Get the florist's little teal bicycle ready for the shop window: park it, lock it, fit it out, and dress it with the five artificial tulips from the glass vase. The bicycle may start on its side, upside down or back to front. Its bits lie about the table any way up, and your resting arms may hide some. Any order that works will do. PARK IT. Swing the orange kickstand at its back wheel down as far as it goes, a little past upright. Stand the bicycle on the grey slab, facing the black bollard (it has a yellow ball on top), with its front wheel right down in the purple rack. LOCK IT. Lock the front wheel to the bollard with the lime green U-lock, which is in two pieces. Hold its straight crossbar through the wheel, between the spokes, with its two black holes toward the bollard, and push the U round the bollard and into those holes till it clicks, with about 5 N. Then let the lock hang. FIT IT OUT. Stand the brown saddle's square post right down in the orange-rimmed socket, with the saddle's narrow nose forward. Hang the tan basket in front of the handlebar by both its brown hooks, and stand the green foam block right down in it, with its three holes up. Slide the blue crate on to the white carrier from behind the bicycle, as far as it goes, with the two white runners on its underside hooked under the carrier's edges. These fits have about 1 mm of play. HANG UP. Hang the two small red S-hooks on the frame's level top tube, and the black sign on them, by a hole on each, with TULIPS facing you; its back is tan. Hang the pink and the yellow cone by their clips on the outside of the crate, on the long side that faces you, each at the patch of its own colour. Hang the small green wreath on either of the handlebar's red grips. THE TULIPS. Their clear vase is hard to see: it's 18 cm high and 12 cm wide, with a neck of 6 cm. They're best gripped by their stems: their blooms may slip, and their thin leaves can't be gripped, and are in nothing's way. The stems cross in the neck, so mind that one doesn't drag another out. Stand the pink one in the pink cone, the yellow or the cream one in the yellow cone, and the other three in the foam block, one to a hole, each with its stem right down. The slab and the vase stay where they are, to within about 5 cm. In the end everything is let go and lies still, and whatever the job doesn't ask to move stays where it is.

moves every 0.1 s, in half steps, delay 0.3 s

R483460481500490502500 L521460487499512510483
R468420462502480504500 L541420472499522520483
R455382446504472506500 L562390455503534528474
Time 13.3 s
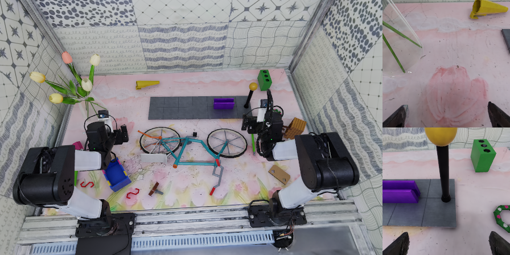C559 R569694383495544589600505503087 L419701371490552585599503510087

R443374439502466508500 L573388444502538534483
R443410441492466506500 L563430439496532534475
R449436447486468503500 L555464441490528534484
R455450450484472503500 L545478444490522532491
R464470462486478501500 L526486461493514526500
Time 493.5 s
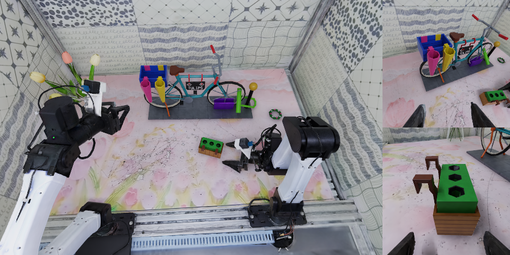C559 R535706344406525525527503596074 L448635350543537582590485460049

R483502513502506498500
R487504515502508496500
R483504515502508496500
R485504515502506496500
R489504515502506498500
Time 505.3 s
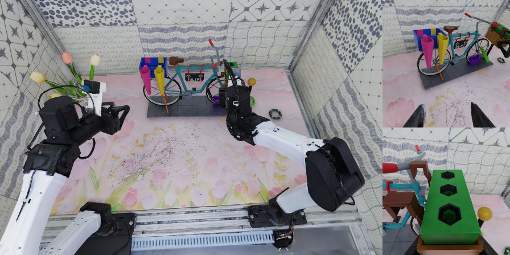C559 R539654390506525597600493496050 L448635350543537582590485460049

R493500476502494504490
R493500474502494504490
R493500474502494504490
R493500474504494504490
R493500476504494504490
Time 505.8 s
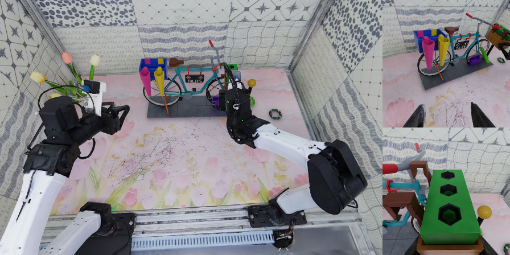C559 R539655388506525597600494495050 L448635350543537582590485460049

R493500476504494506490
R493500478502494506490
R493502478502494506490
R493502476504492506490
R493502476504492504490
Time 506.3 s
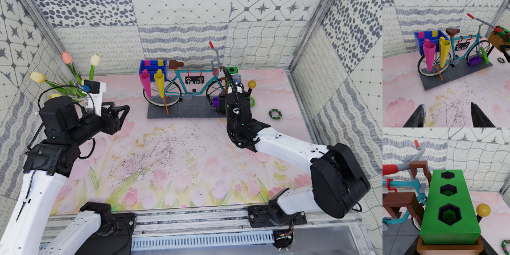C559 R539656385506525597600493495050 L448635350543537582590485460049

R493500476504494504490
R493498478504494504490
R493500476502494504490
R509508474
R527518477496506498490
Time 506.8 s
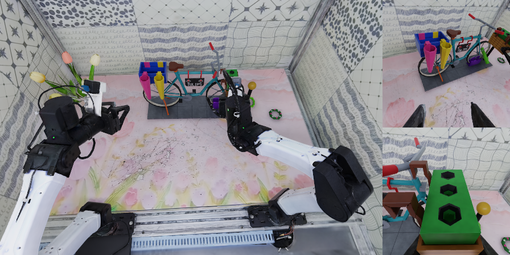C559 R538656382505524597600494497050 L448635350543537582590485460049

R535524478496510498490
R535520476496512498490
R539516476498512498490
R543512478498514500490
R549514480498514500490
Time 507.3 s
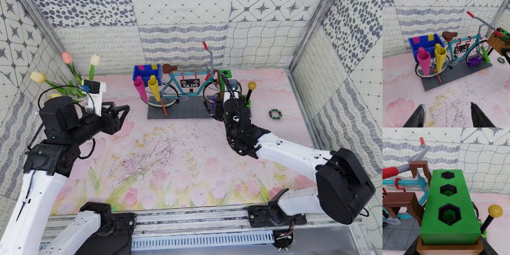C559 R533655380497523597600496504050 L448635350543537582590485460049

R555512483498516500490
R557512485498518500490
R559510485498518500490
R559510487498518500490
R563512485498520498490
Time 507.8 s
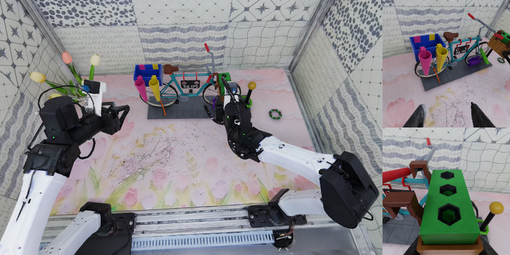C559 R533656377494524597600496507050 L448635350543537582590485460049

R567512485498522498490
R571514488498522498490
R569514489498524498490
R564516493498524498490
R564516495498524498490
